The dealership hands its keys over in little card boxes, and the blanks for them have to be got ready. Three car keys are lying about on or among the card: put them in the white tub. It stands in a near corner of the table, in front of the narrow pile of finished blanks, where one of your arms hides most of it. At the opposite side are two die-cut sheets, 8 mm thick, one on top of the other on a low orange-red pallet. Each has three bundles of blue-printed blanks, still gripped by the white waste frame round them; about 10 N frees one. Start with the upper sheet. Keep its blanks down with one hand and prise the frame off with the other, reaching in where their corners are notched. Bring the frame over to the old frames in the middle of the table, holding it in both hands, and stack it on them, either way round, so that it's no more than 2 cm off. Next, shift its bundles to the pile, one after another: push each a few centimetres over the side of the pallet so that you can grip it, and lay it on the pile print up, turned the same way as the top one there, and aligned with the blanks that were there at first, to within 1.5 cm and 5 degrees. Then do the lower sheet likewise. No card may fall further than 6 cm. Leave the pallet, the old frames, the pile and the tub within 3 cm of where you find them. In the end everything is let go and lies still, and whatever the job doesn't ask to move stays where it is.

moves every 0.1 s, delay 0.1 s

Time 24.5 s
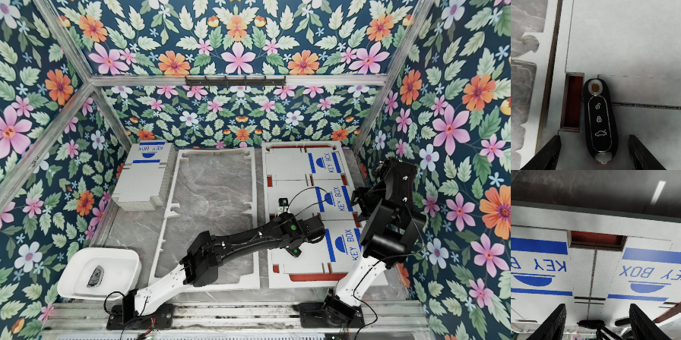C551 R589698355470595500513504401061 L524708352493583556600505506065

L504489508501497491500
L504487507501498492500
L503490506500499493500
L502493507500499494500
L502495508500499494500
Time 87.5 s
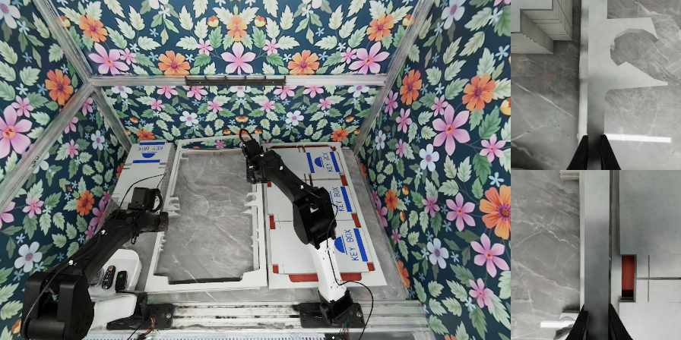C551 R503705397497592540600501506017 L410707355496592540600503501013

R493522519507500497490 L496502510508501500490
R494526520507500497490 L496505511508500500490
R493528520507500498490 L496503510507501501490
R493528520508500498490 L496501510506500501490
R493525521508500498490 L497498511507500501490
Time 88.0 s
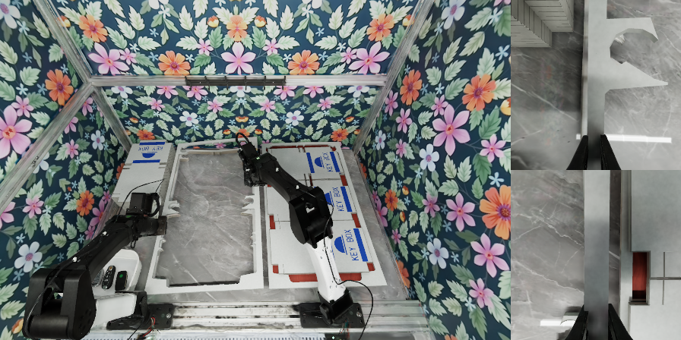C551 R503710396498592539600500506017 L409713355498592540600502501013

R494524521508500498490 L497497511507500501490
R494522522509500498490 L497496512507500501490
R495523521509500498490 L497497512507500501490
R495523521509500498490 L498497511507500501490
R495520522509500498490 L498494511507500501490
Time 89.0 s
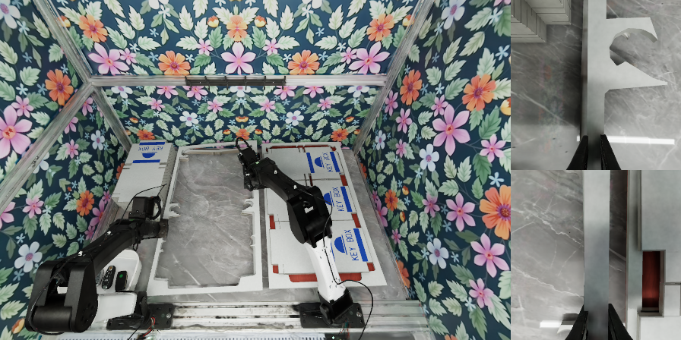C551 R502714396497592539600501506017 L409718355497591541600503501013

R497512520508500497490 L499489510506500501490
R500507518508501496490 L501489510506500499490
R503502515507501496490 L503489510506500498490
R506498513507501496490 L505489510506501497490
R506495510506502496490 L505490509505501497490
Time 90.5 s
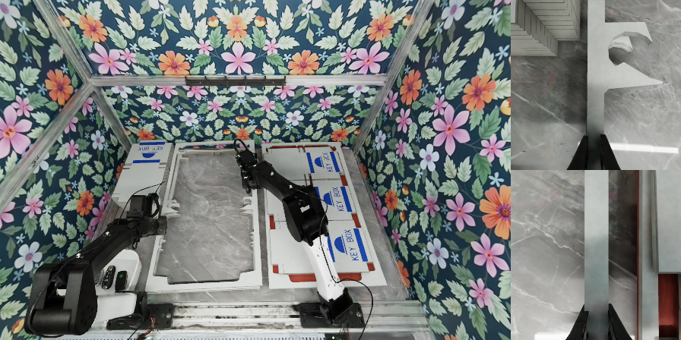C551 R500718401498589545600499507016 L408715358495589545600504502013

hold
hold
R500503500 L500503500
R499505500 L499505500
R499509500 L499509501
R499513501 L498513501
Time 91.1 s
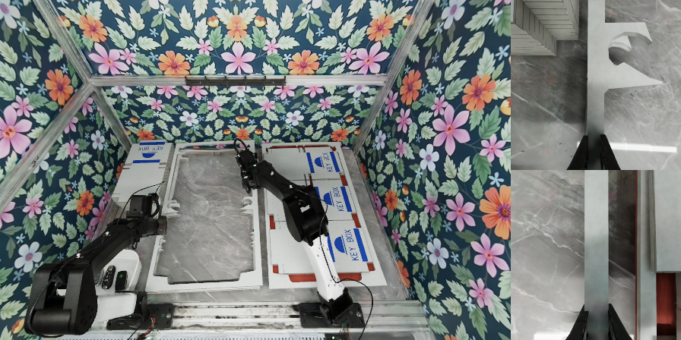C551 R501718401499589545600498507017 L408715358496589545600503502013

R499517500 L498517501
R500520499 L498520500
R500522498 L499521498
R500519498 L499518498
R500517498 L499517498
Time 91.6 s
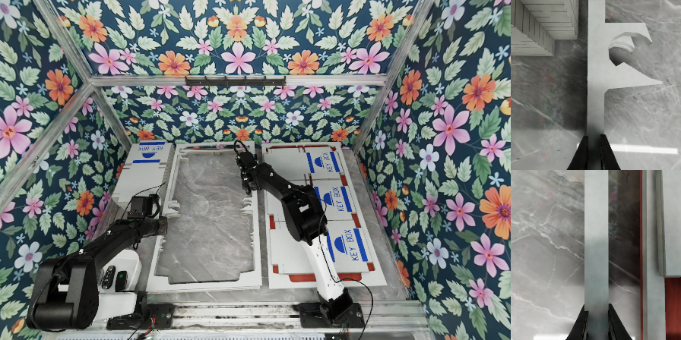C551 R500721402498589545600498507017 L407718359496589546600503502012

R500518498 L499518498
R500519497 L499519498
R500517497 L499517497
R501513497 L499514497
R500510497 L499511497
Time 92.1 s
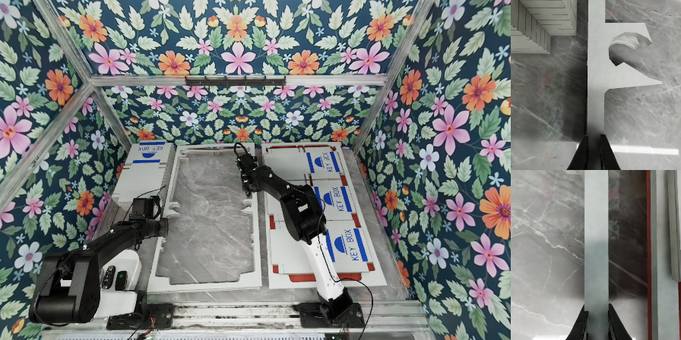C551 R500724402498589546600498507017 L407720359496589546600503502012

R500510497 L499511497
R501510497 L500511496
R501510496 L500511496
R500509496 L499510496
R500506497 L499507497
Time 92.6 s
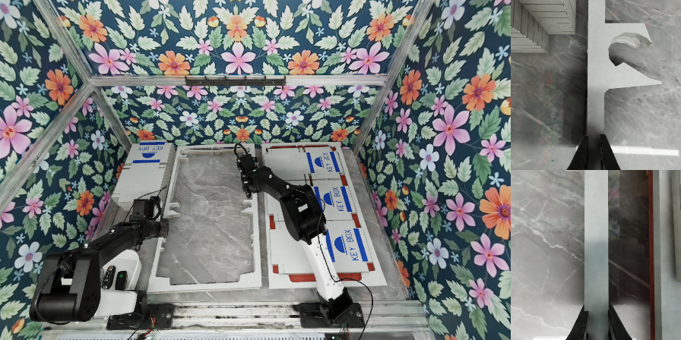C551 R501725401499589546600498506017 L407721359497589546600503502012

R499503499 L499504498
R499502499 L499504498
R499502499 L499503497
R499502499 L499503498
R499502499 L499503498
R499502499 L499503498
R499502499 L499503498
L499503498
L499502498
L499503498
L499502498
R499501499500501501518 L499502498499501501522
R499501499500501501518 L499502498499501501522
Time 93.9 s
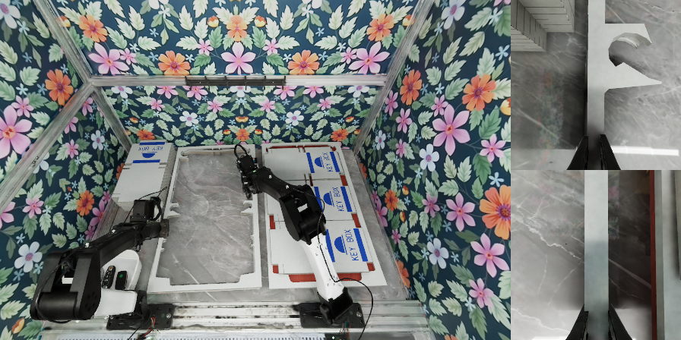C551 R501726401499589546600498506017 L408722359497589546600502501014

R499501499499500501516 L498502497499500502518
R500503494496495499500 L492499499500498504500
R501500492496494498500 L492499499500498504500
R501498492496494498500 L492499499500498504500
R501498493497495498500 L493499498499498503500
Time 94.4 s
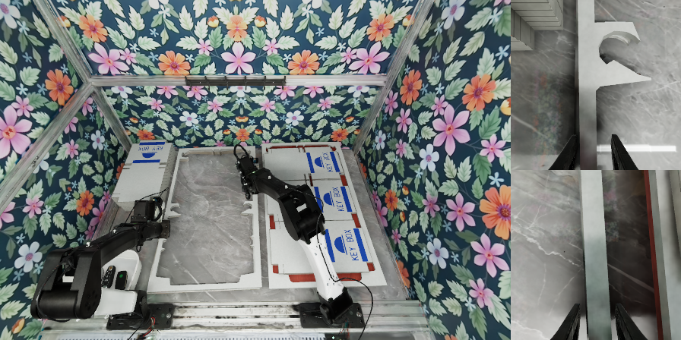C551 R500727402499588547600500502034 L409723359500589546600500498033

R501487495498496499500 L494490498499498503500
R500476497 L496481498
R500462499 L503471498499499498500
R499447503 L510463502501500495500
R502439503503500502500 L522467498499502489510
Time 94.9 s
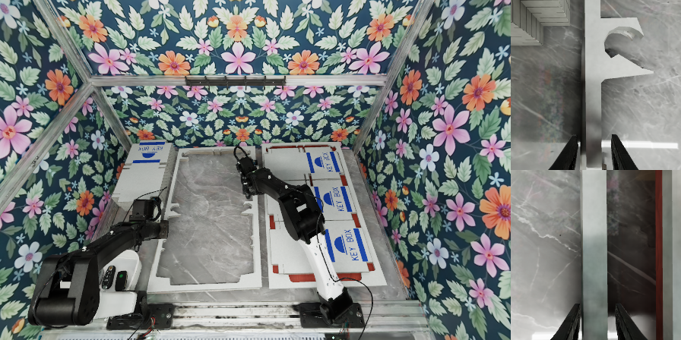C551 R501727399501591542600497505034 L408719357498590544600503499033

R507438500503500503500 L533475492496503484510
R517449492502500502466 L543484486493504479506
R525460486501500502466 L548487485492504475500
R535472481499501501487 L551487486493504473500
R540480479 L553485488493504472500
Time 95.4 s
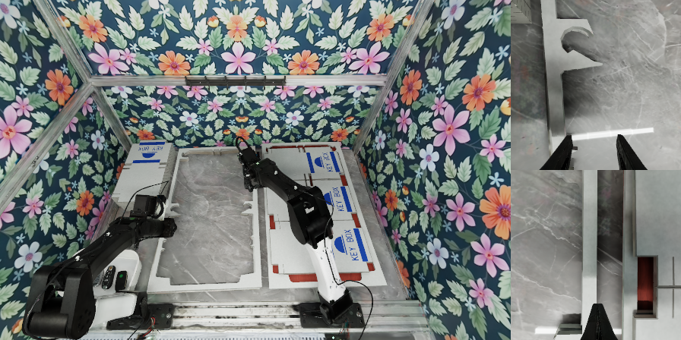C551 R506712395499591542600498506000 L422714353518591537598483494043

R539483479499501501500 L554484489494504472500
R536482480 L555485489494504471500
R534480484502500503500 L555486489493503471500
R534480485502500503500 L554488488493503471500
R534482485502500503500 L554490487492504471500
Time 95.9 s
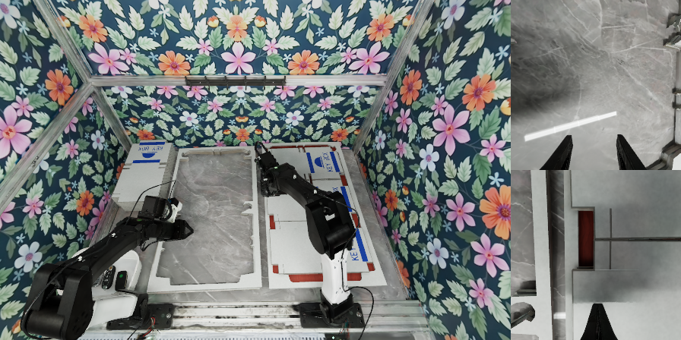C551 R523710384501594535600497505000 L441712348547584528588454490043

R534484484502499503500 L553491486491504471500
R534486482502499503500 L554490488492504471500
R534487483502499503500 L554489489492504471500
R533487484502499503500 L554487490493505470500
R533487484502499502500 L553485491493505470500
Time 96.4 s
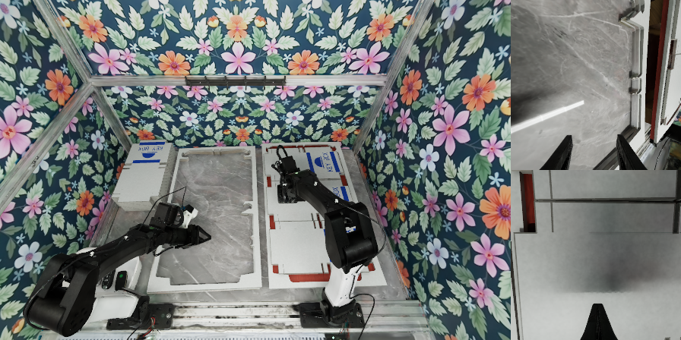C551 R537709375501595532600498504000 L458714342568571517573432492043

R533488483502498502500 L553484492494505470500
R534489481501498502500 L554482492494505470500
R534490480 L554482493495505470500
R534491479500498501500 L553481494495505469500
R534492477 L551481497497504472500
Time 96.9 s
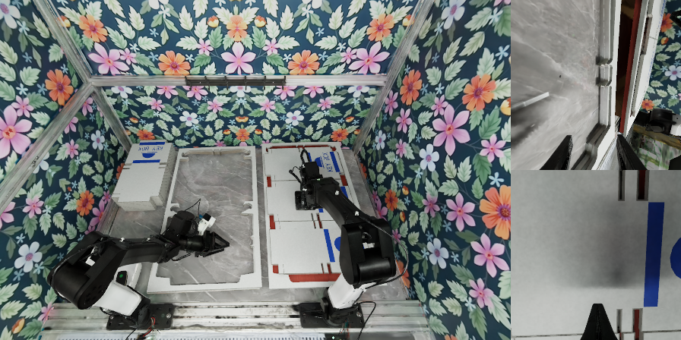C551 R553708366500596530600499503000 L479717334588548505548412499043

R534492477499498501500 L550480499499504474500
R534493476498498501500 L545478503502503478500
R534493476498497501500 L540480505503502482500
R533495474498497501500 L528477509505500486500
R533495473498497501500 L517478511505499490500
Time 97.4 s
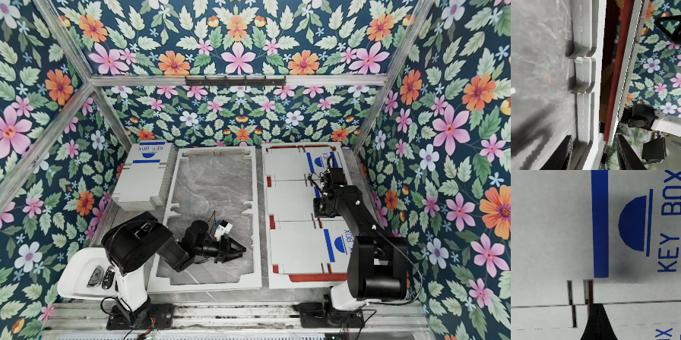C551 R569707357501597526600499502000 L494719332595532499532405502043

R532495473498496501500 L508482509504499493500
R532495474498496501500 L505487508503499495500
R532496474497496501500 L505489507502499495500
R532497473497496501500 L505490506502500496500
R531497473498496502500 L504492505502500497500
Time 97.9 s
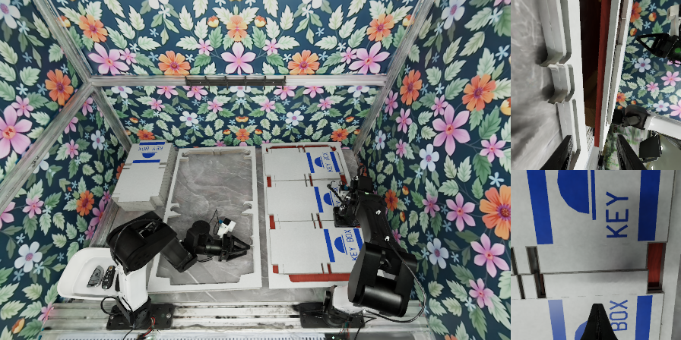C551 R583707348501598522600499501000 L496715333596528501528404500043

R530498473498496502500 L502497503
R529498473498495501500
R527499475498495501500
R517498483499495501500
R514498486499495502500
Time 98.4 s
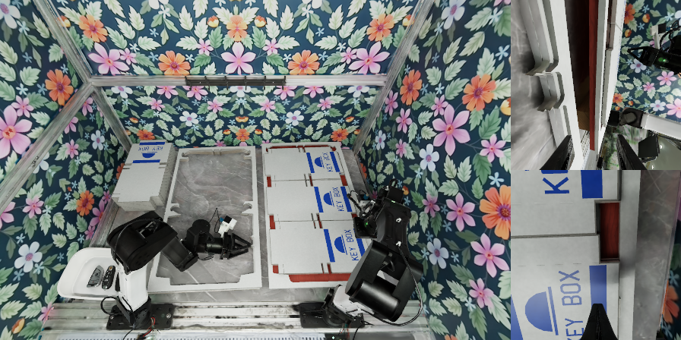C551 R598707337501598518600499501000 L497714334597526501526403499043

R513499488499496502500
R514499489499497502500
R514498491
R508496497
R507494499
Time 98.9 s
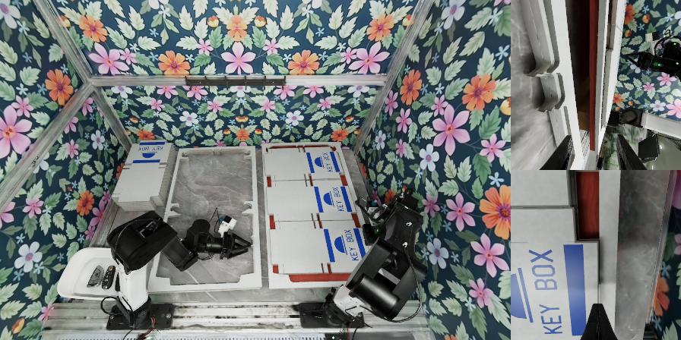C551 R604709332500599515600499504000 L497714334597526501526403499043

R507494499
R508495498
R508495498501500502500
R507495498
R508495498
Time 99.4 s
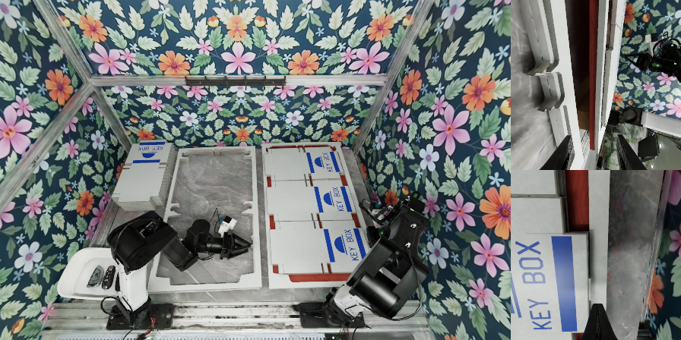C551 R607709330500599515600499505000 L497714334597526501526403499043

R505495499
R502495501
R500494503
R500494503
R500494503
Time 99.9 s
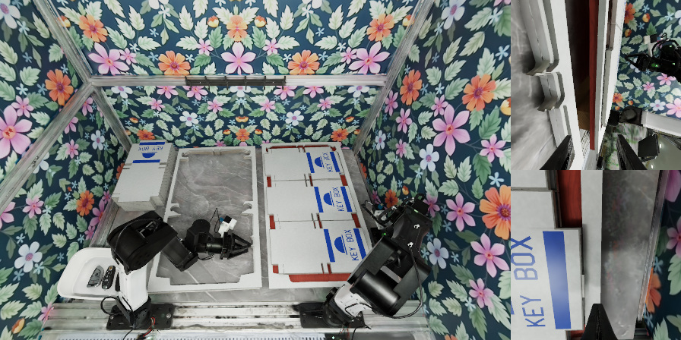C551 R608709329500599515600500505000 L497714334597526501526403499043

R500495503
R500496502
R500498501
hold
hold
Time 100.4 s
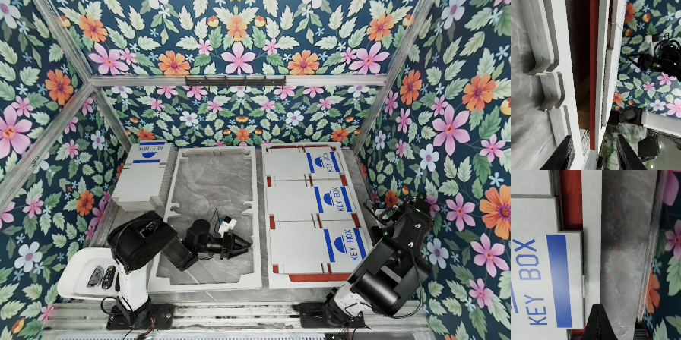C551 R608708330498599516600501505000 L497714334597526501526403499043

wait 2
R500506501
R499513503
R498519503
R497525503499501500500
R498523502
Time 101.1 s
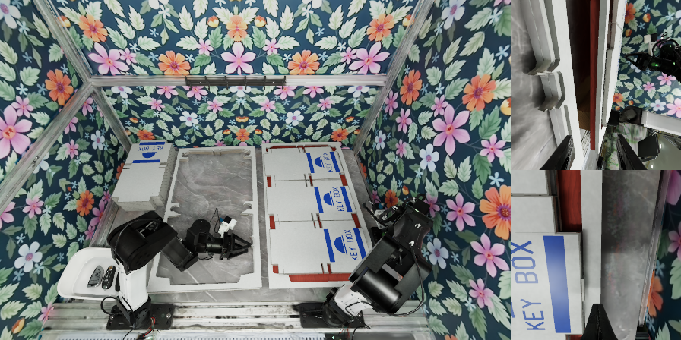C551 R608710330498599516600502505000 L497714334597526501526403499043

R499520503
R500513502
R499509501
R499506501
R498506500
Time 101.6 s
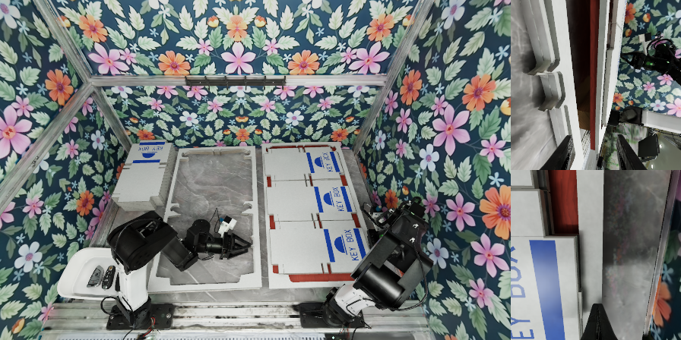C551 R609715331498599516600502505000 L497714334597526501526403499043

R497506499
R497506499
R497505499
R499503499
R494501499
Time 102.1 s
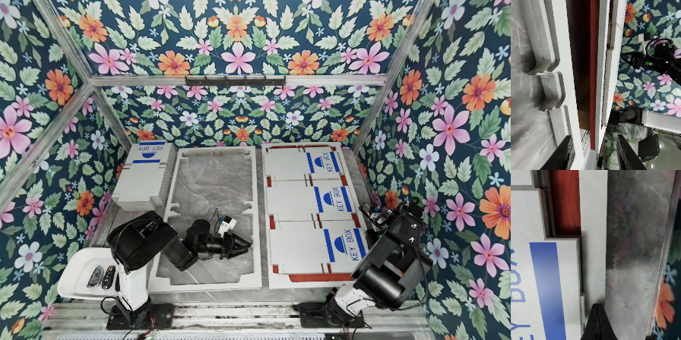C551 R608716331497599516600502504000 L497714334597526501526403499043

R488501499
R479500498
R473500498
R476500497
R476500496499501503500
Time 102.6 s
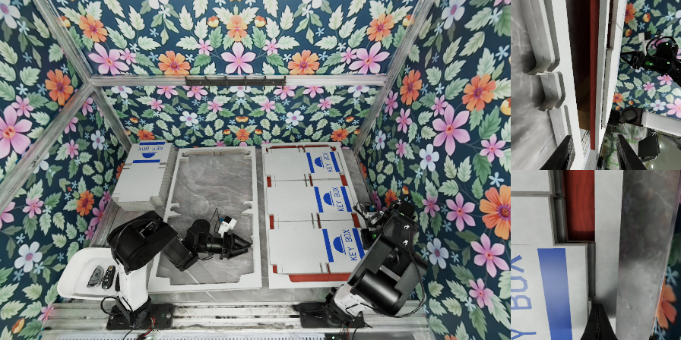C551 R604716332502599517600497505000 L497714334597526501526403499043

R477500495499501504500
R476500495499500504500
R477500494499500504500
R479500494498500504500
R480500494498500504500
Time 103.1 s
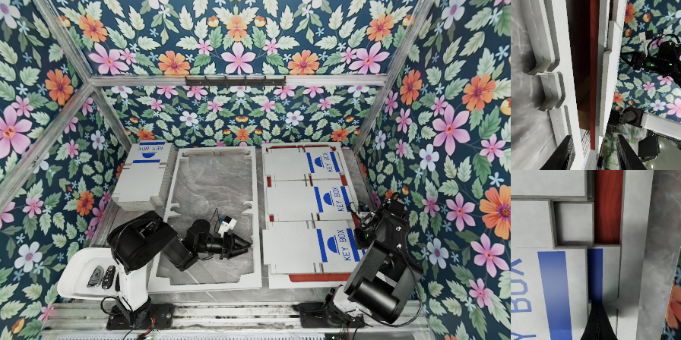C551 R598716332503598517600497504000 L497714334597526501526403499043

R481500494498500504500
R481500493498501504500
R483500492498500504500
R486500492498500504500
R489500493498500504500
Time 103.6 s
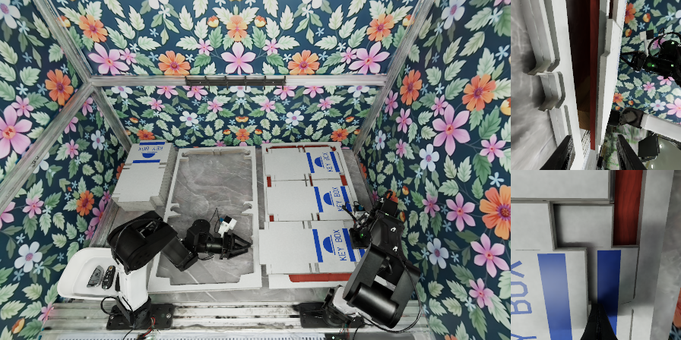C551 R595716332503598517600496504000 L497714334597526501526403499043

R489500493498500504500
R489500493499500504500
R489500493499499504500
R491500493498499504500
R493500495498499504500
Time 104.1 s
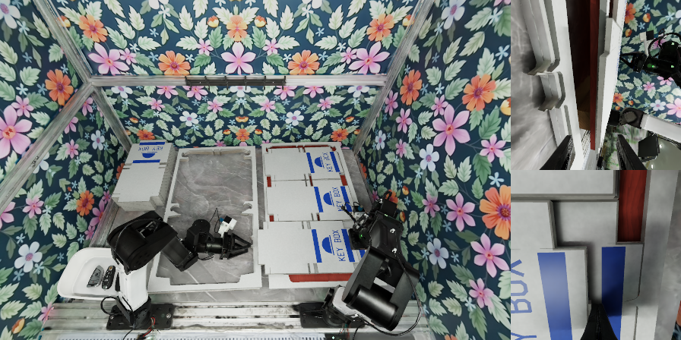C551 R594716331502599517600497503000 L497714334597526501526403499043

R495500498
R496500498
R496500498
R498500499
hold
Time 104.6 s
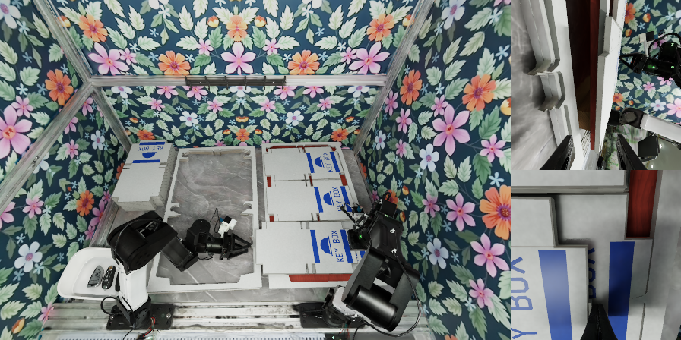C551 R593716330499599516600500503000 L497714334597526501526403499043

hold
R502500502
R502500502
R503500502
R503500502
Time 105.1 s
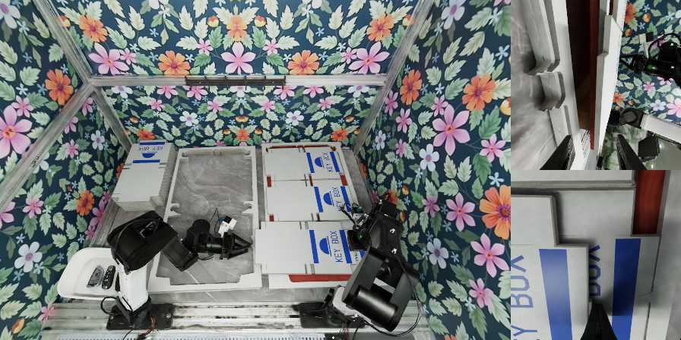C551 R592716330498599515600502504000 L497714334597526501526403499043

R503500503
R503500502
R503500502
R503500502
R503500502
R510494502 L503502501
R517489502 L505504502500501500500
R526483503 L511505502
R533478503502500497500 L516505501500502499500
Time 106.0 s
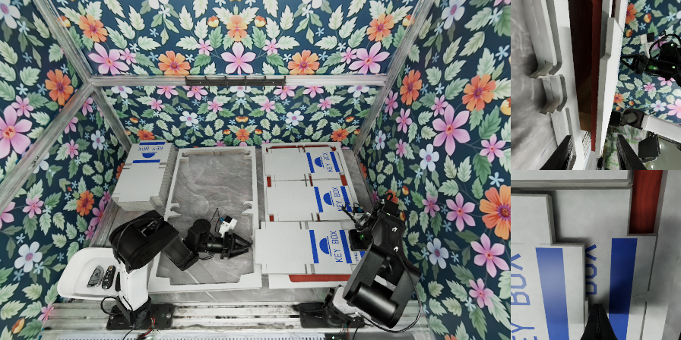C551 R595715330497599514600503504000 L498715335597526501526403499043

R536477503502499497500 L522503500
R536479502 L526501499
R531482507 L525498499
R525484513501498499500 L522497500
R515486522502498499500 L513499501
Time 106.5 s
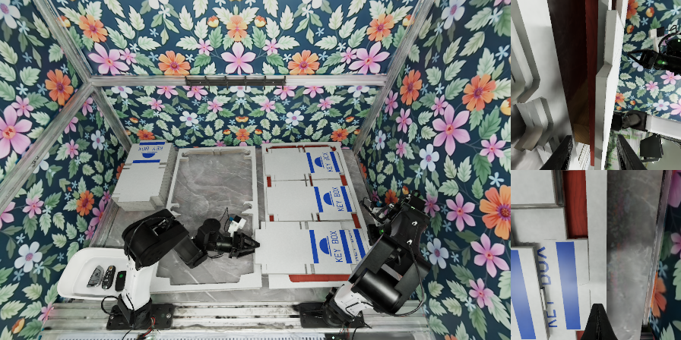C551 R607708332498599516600502503000 L506716335597525498525403497043

R508488529503499499500 L507501501
R503491535503500498500 L503503500
R499493541504501498500 L502503500
R499494543505502498500 L502502499498499501460
R501494544505503498500 L502502499498499501460
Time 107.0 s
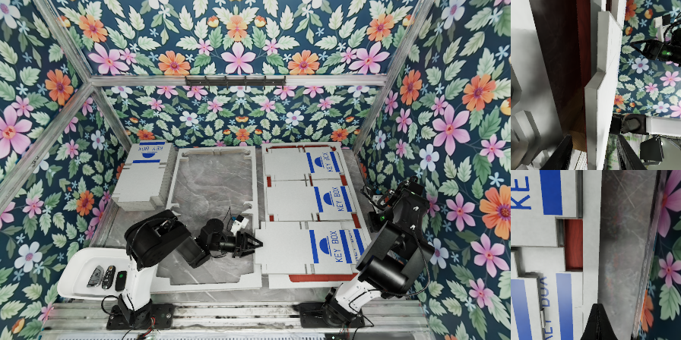C551 R609706344496598517600503508000 L508716335597525499525403497033

R503494546506504498500 L500491499499500498478
R504495548506504498500 L496485498498500497489
R504496548507504497500 L494471498498500493489
R503496546507504497500 L492459498498500490489
R504495534506504497500 L493463497498500491490
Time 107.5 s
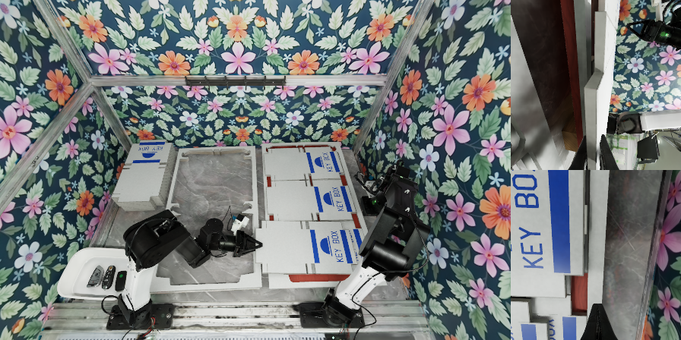C551 R607707362495598521600503508000 L508710335598520499519402497009

R505495530505504497500 L491465498498500492491
R506495527505504497500 L490471499498500493493
R505496527505503497500 L490469499499500492493
R504497525505503497500 L492467499500501491493
R505497522504503497500 L493466499502501491493
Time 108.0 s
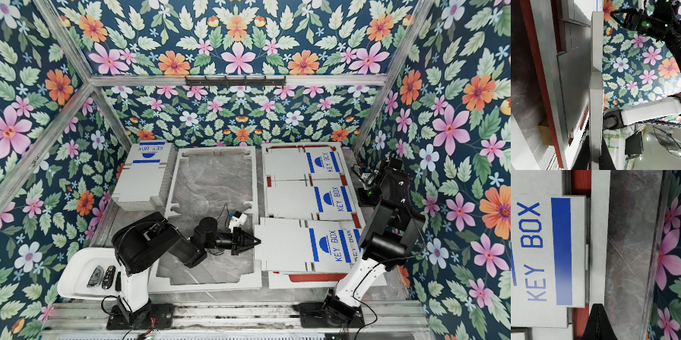C551 R606708370495597523600503507000 L507704335599515499515401502007

R506496520504503497500 L494465500504501490493
R506495519504503497500 L495463499505501490493
R506495517504503497500 L496461500507501489493
R505496517504503497500 L495458500508501488493
R505496517504502497500 L496456500509502488493
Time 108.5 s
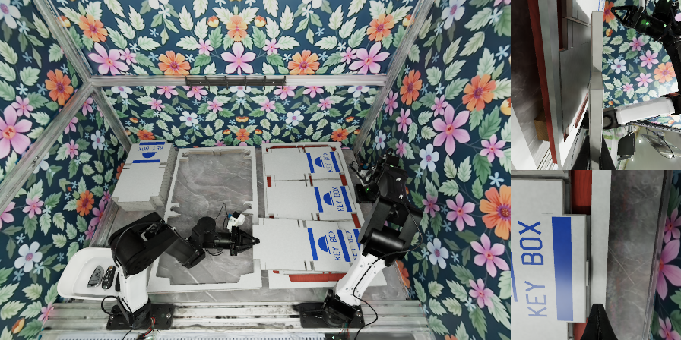C551 R606709374495597524600503507000 L506703335599514500514401507007

R506496515504502497500 L496456500510502488493
R506495513504502497500 L497457499511502488493
R506494511504502497500 L498458498511502488493
R506494510504502497500 L498460498512503488493
R506494510504502497500 L498460498512503488493
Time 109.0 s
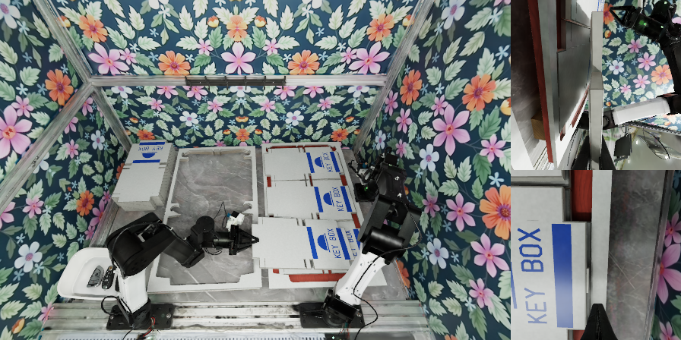C551 R606709376495597524600503507000 L505702335599514500514401510007

R506494510504502497500 L498460498512503488493
R505495509504502497500 L499462498512502488493
R504497506502502498500 L499468498511502490493
R503498502 L500478499508501492493
R503499500 L500487500505500495493
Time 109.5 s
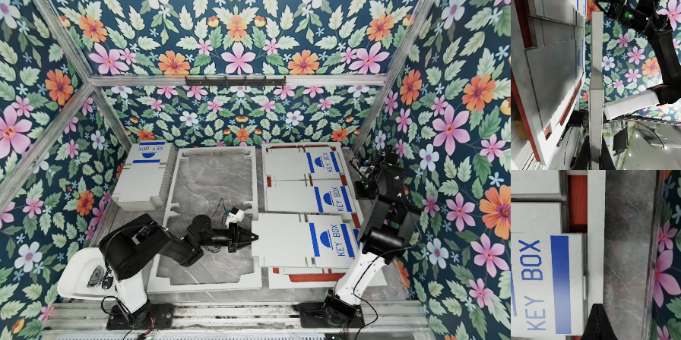C551 R606708379497596528600502505000 L505693334600506498506400502007

R502500499 L500493501503499497493
R502501498 L500497502
R501501498 L500500502
R500501498 L500501502
L500502502
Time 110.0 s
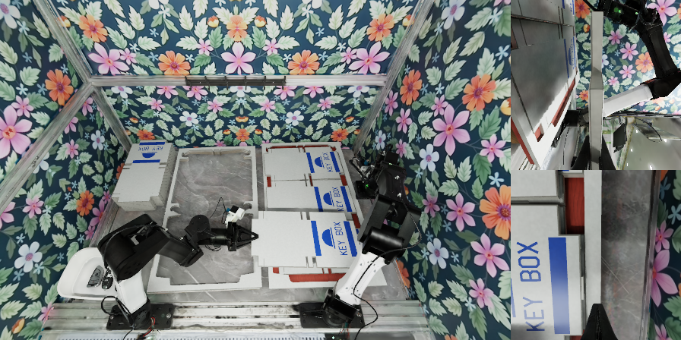C551 R607708379498596528600501504000 L505691334600503498503400499007

L500502502
L500502502
L500502502
L500502502
L500502502
L500502501
L500502501
L500502501
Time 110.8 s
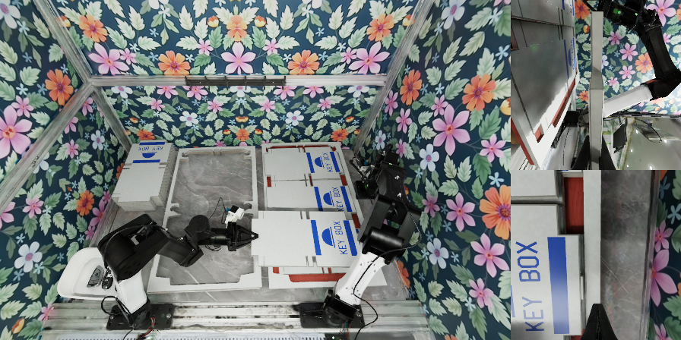C551 R607708378498596528600500504000 L505691335600503499503400499007

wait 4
L492501503
L483501506500498501493
L472500509500497501493
L466497508500497500493
L463492507502498499493
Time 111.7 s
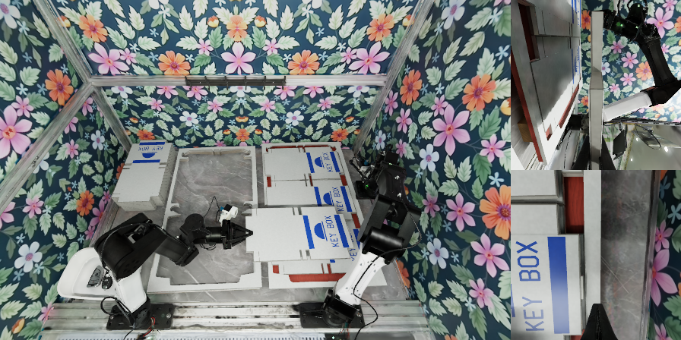C551 R607708378498596528600501504000 L497693340600505506505400502007

L462490506503498498493
L461489505504497498493
L461490505504497498493
L461489505504496498493
L461489505504495498493
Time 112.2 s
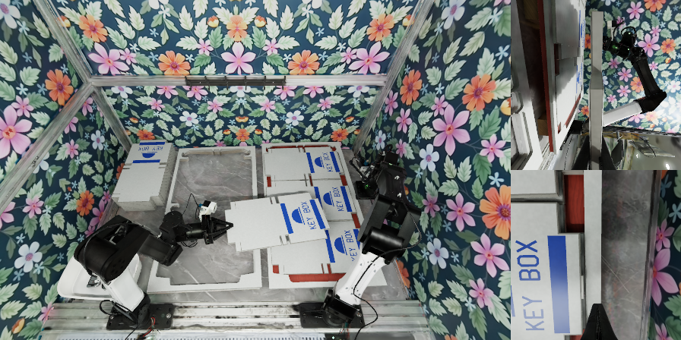C551 R607708378498596528600501504000 L479692347598505518505400503007

L462490505504494498493
L462492505503494499493
L462493506503493499493
L462494506503492500493
L463495506502491500493
